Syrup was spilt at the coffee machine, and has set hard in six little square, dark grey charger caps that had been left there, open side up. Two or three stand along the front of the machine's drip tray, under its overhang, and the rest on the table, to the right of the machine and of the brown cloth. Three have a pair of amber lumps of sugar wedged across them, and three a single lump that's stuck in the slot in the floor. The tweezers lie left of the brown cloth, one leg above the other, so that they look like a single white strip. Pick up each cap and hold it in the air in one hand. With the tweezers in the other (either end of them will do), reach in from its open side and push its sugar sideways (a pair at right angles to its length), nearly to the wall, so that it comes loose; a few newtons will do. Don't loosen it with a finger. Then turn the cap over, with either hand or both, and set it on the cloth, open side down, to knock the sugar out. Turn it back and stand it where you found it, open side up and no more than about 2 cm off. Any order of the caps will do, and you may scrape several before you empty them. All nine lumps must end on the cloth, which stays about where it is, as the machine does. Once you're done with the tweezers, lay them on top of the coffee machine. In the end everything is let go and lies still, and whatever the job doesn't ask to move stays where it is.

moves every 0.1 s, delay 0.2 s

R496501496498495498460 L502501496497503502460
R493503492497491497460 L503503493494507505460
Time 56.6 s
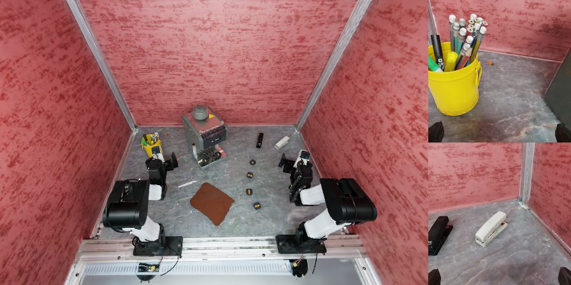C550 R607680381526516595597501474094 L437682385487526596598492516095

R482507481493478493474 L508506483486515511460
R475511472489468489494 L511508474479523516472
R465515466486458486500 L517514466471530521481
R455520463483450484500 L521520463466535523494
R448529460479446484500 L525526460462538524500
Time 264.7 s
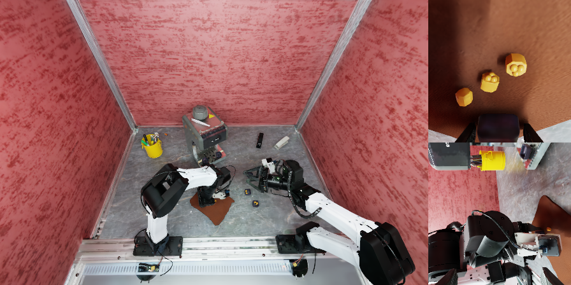C550 R537666343411530534530595493065 L488710331474596496518500402039

L500500499500500500482
L500499499500500500482
L500499500500500500490
L500499500500500500492
L500499500500500500492
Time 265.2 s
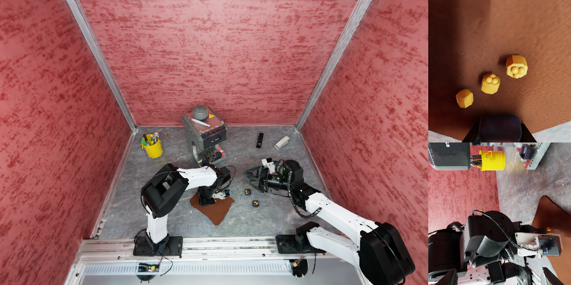C550 R537666343411530534530595493065 L488710331474596496518500402030

L500499500500500500492
L500491500
L500482500
L502471501501500495490
L505461503502500490490
L511461506504500477490
L515465508504501468490
L519470509505501458490
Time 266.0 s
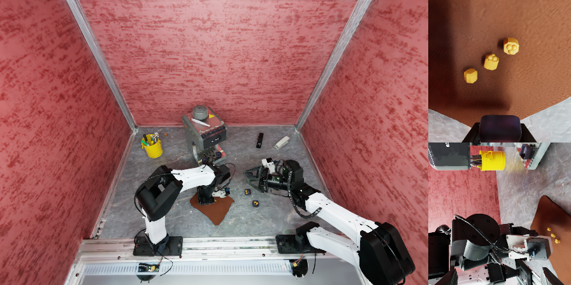C550 R537666343411530534530595493065 L488705330477597497518501402030

L525473509506503453490
L534473512508503448490
L542469516510503445490
L548465519512501443490
L552460522513500441490
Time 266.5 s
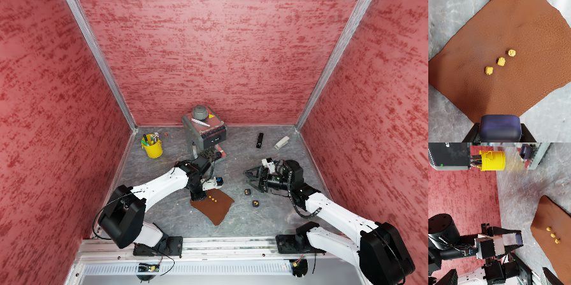C550 R537666343411530534530595493065 L490694333527596505524499403030

L555455525514497441490
L557449529514494440490
R494500501 L558443531514490441490
R488501502 L557437534514488441490
R478501504 L552438533513487445490
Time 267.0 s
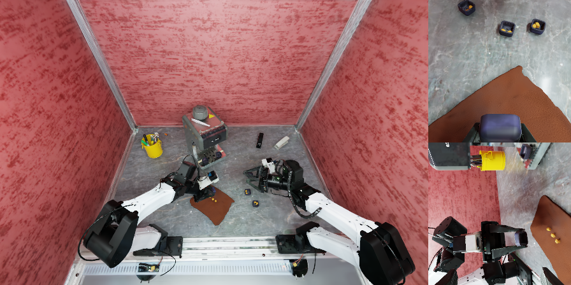C550 R537666343411530534530595493065 L503690337575564519531492405030

R471499506 L549439529513487447490
R475495508503502501500 L540441524512489453490
R482490511504503502500 L531441521513489459490
R492487511505504502500 L521444516513491466490
R496488509504503502500 L511449512512493475490
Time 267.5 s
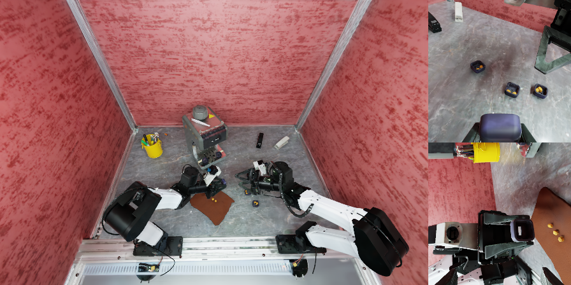C550 R528670342410533530532594491065 L516685345590530532538482409030

R498490507503502501500 L504455509512495482490
R498491504 L501465507510497488490
R498492503 L501476504507498491490
R498493502 L501481502506499494490
R498495502 L501485502505499495490
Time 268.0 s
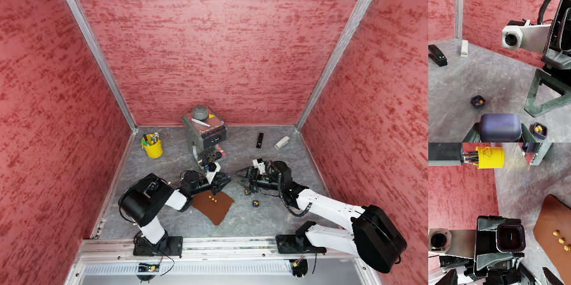C550 R527668344411532533531595492065 L520676348592509539540480411030

R499497501 L501490501504500497490
L501493501503500498490
L500497500
hold
hold
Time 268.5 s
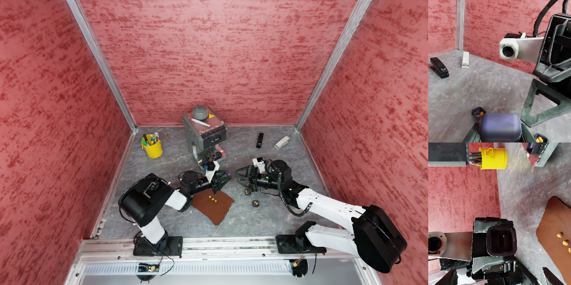C550 R527667344411531534530595494065 L520672349592503540540483410030

hold
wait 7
R494501504
R489502507
R484503509
R483502510
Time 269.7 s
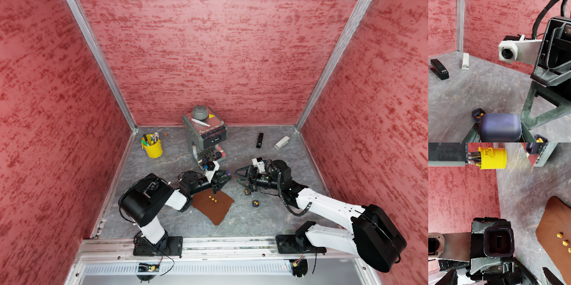C550 R526668345411531533531595493065 L520671349592502540540483410030

R485501510
R488501509502502502500
R493498507502502502495
R497496505502501502495
R499495504
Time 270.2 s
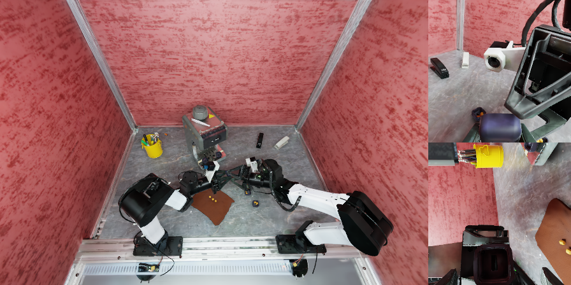C550 R520671347411533532532594493064 L520672349592503540540483410030

R500496503
R500497502
R500498502
R500498502500501501485
R500499501500501501485
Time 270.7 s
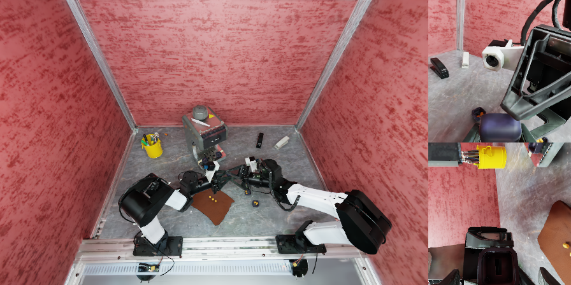C550 R519670347411531533531595494061 L520672349592503540540483410030

R500500501500500500492
hold
hold
hold
R500501499500500500475
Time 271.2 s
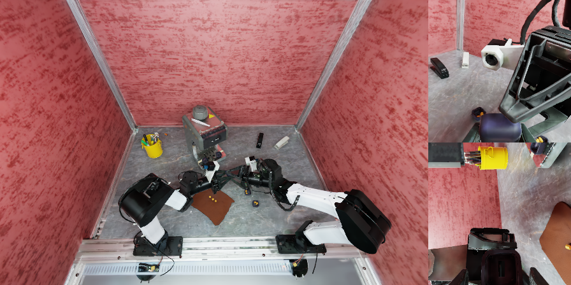C550 R519670348411530533530595494047 L520672349592503540540483410030

R500501499500500500475
R500500499500500500486
R500499500500500500492
R500499499500500500492
R500499499500500500492
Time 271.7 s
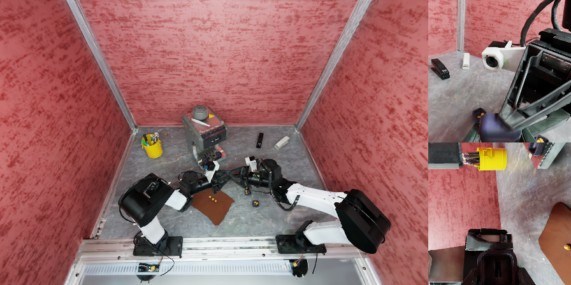C550 R519670348411531534531595493030 L520671349591503541540483410030

L500501500500500500525
L500501500500500500525
R506499506500502500490 L500501500500500500518
R512499512500505500490
R520503520503505496490
R526507526506504492490
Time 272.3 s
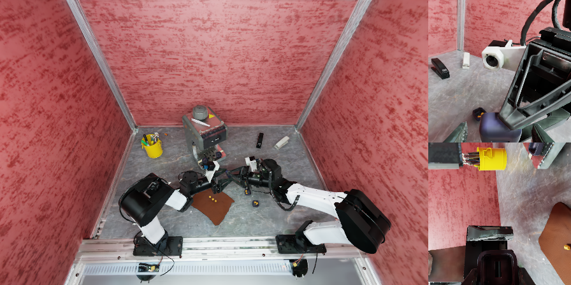C550 R520670349411531534531595493030 L520672349591503541540483410054

R532517531512498482490
R534527531516491473490
R537539532520486464490
R540546530521483459490
R542550528522481456490
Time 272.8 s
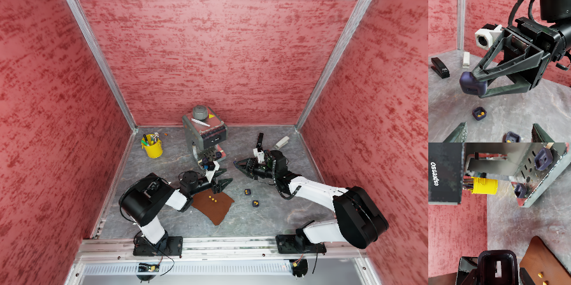C550 R531672363419538544544590505030 L520672349591503541540483410054

R544551528523480454490
R545550529523480453490
R547549531524481453490
R546546530523482455490
R544544529521483458490
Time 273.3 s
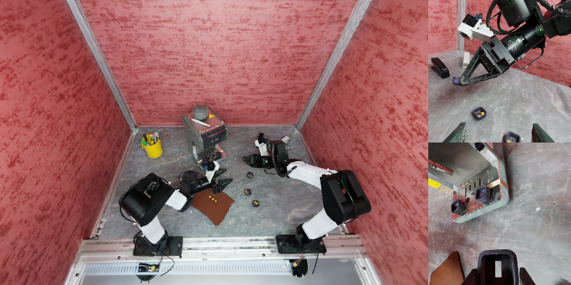C550 R546686380436560548577551538030 L520672349591503541540483410054

R534545522516487467490
R525545517512490475490
R515537510508493485490
R510529503505496491490
R507519499502498495490
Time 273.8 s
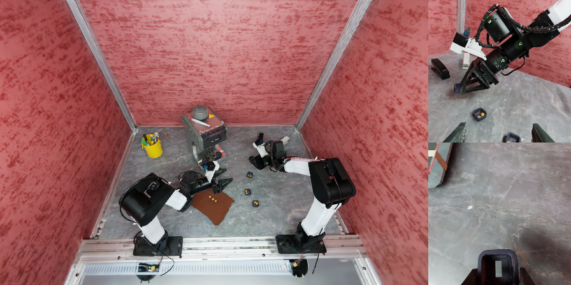C550 R558700390454571554581509558030 L520672349591503541540483410054

R505514496500499497490
R504513495
R504514493497500499490
R504515492496500499490
R504515492496500499490
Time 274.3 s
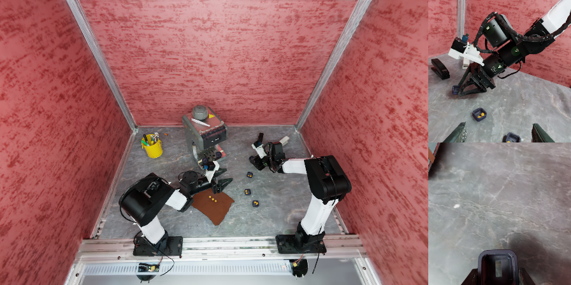C550 R559704392457569558579499561030 L520672349591503541540483410054

R504514492496500499490
R503509494497500499490
R502504497
hold
hold
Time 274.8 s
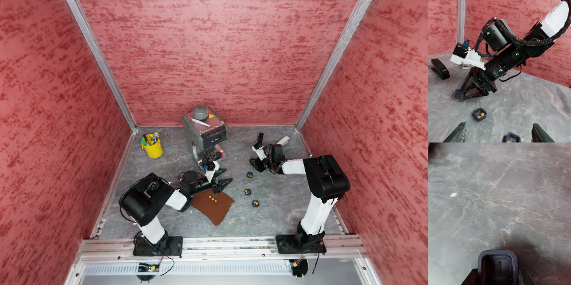C550 R560708391457571556579500561030 L520672349591503541540483410054

R500504499
R500507499
R501509499
R501509499
R500504501
R499501502
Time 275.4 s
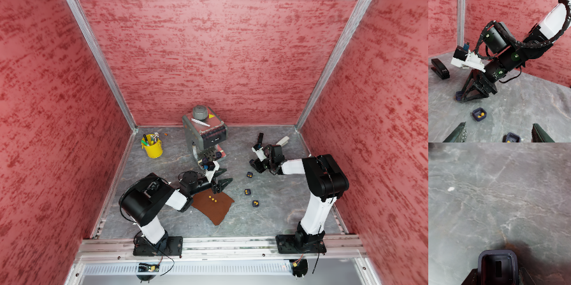C550 R561710390458572554579501561030 L520672349591503541540483410054

hold
hold
R499500501501500501528
R499500501501500501528
R499500501500500500519
